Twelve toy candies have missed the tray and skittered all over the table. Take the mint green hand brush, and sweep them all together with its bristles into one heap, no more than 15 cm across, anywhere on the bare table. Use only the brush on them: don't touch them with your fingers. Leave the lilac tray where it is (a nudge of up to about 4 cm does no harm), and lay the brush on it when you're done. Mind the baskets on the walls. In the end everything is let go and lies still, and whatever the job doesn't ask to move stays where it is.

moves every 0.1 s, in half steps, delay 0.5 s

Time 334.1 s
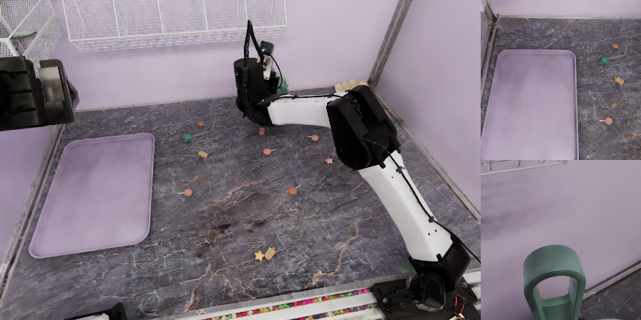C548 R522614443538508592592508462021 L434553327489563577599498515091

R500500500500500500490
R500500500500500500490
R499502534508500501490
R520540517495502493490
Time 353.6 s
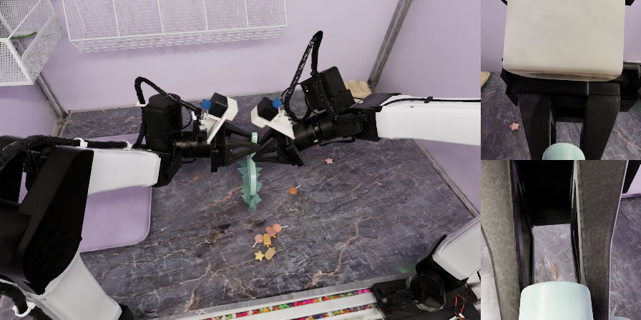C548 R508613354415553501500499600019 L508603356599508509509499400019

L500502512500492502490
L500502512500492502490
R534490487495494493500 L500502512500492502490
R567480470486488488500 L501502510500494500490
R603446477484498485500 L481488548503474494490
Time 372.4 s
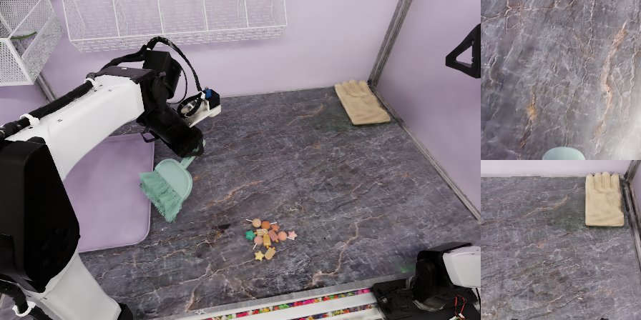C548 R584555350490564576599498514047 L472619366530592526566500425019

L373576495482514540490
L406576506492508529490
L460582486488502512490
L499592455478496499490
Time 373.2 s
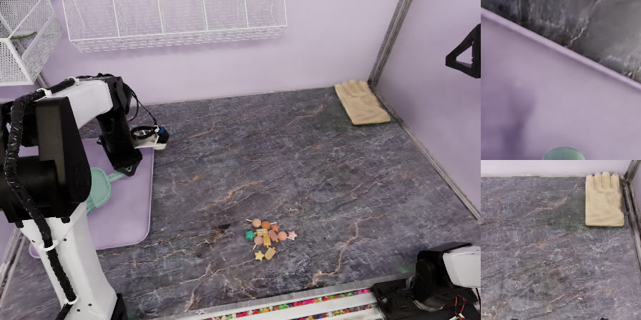C548 R584555350490564576599498514047 L428642369489599503555508417019

L507514465486496498490
L508514463486498498490
L507512465486498498490
L506506473488498498490
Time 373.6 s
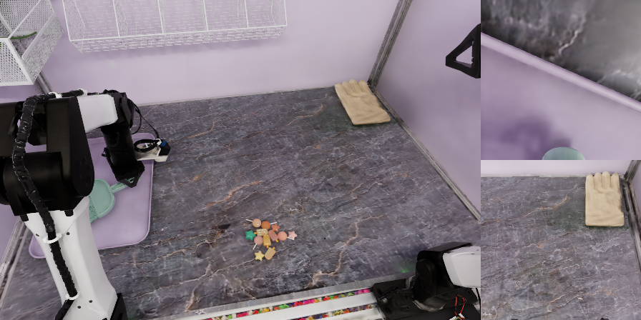C548 R584555350490564576599498514047 L427650367489599499555505417019

L504500484492500499490
L503500492
hold
hold
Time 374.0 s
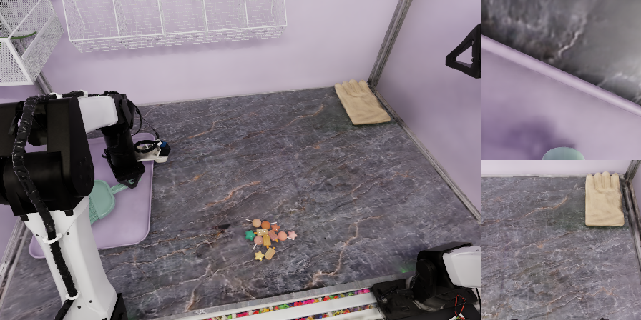C548 R584555350490564576599498514047 L427651366490599497556504417019

hold
hold
L500500502502500500530
L500500502502500500530
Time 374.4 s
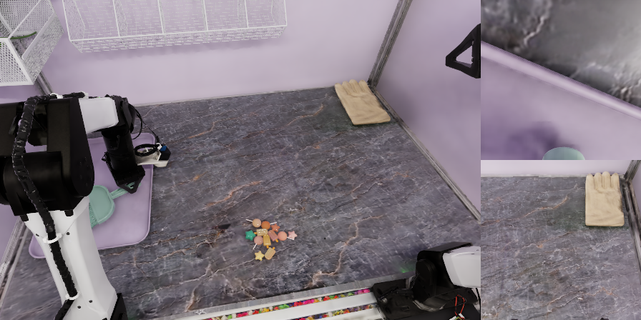C548 R584555350490564576599498514047 L428652363490599493557500418019

L500500502502500500523
hold
hold
hold
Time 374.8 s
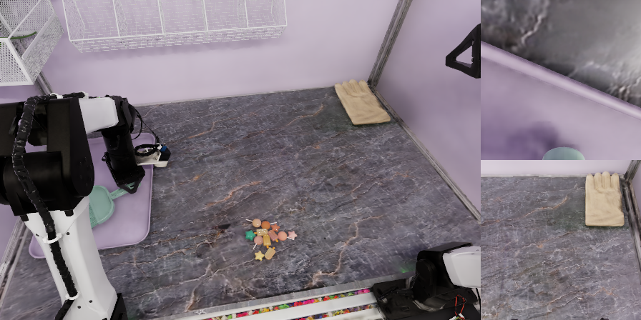C548 R584555350490564576599498514047 L428652363490599493557500418021

L503466478490500499512
L505432454480500497512
L508404445484500498509
L508384449
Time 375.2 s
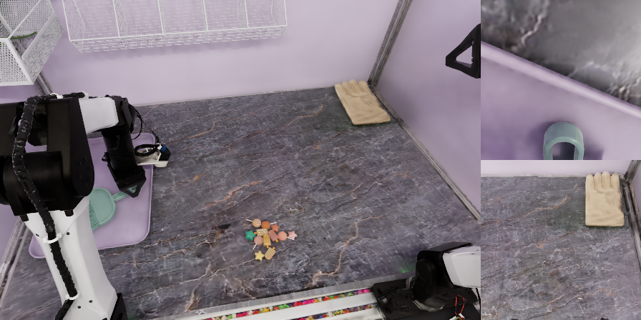C548 R584555350490564576599498514047 L428652363490599493557500418047

L508386457508500501500
L509396469518500501500
L505432481516500500500
L504466484506500501500
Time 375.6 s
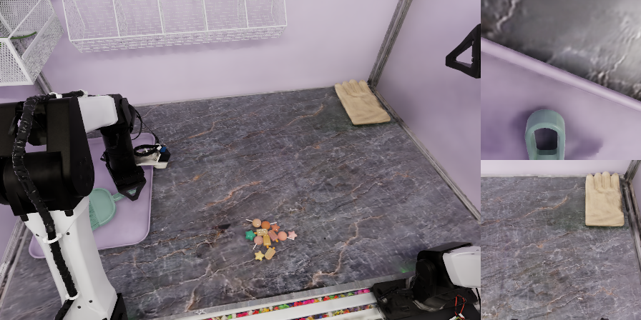C548 R584555350490564576599498514047 L428649360491599487557494418058

L504490488
L503498490
L503498492
L503498492
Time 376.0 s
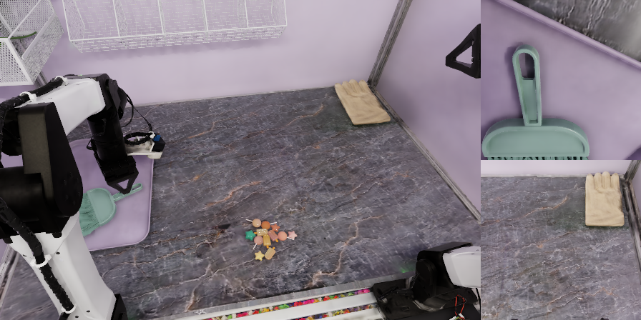C548 R584555350490564576599498514047 L429634355490599492557499418060

L503498494
L503498496
hold
hold
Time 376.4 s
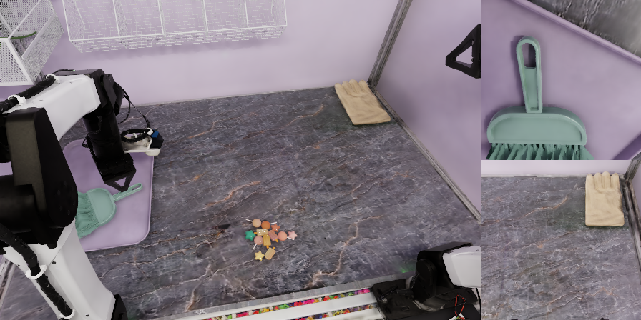C548 R584555350490564576599498514047 L429631354490599494557501418060

hold
hold
hold
hold
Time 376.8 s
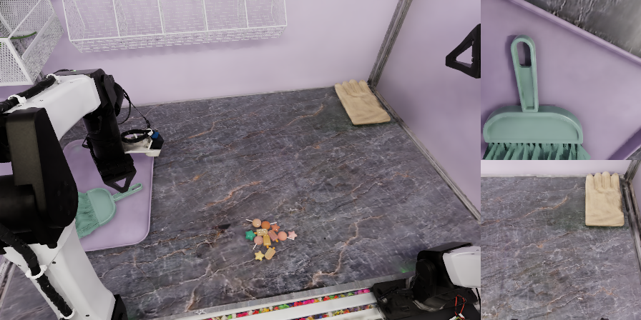C548 R584555350490564576599498514047 L429631353490599493557500418060

hold
hold
hold
hold
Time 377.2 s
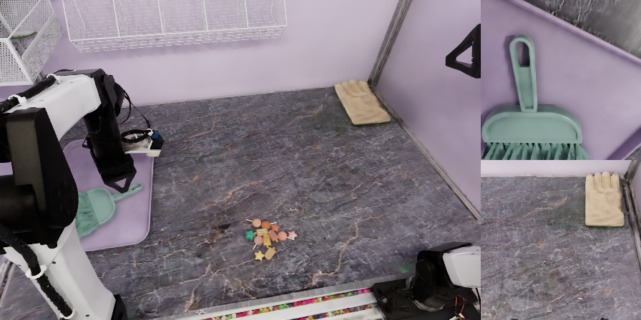C548 R584555350490564576599498514047 L429631353490599493557500418060

hold
hold
hold
hold
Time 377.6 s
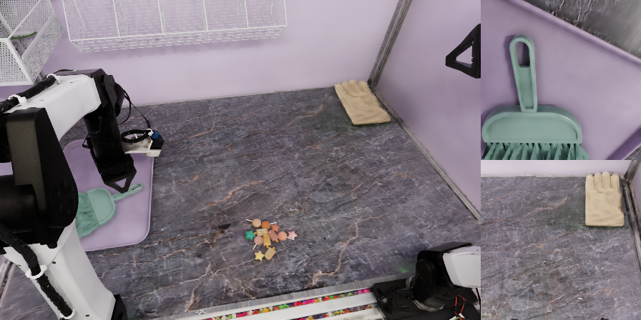C548 R584555350490564576599498514047 L429631353490599493557500418060

done
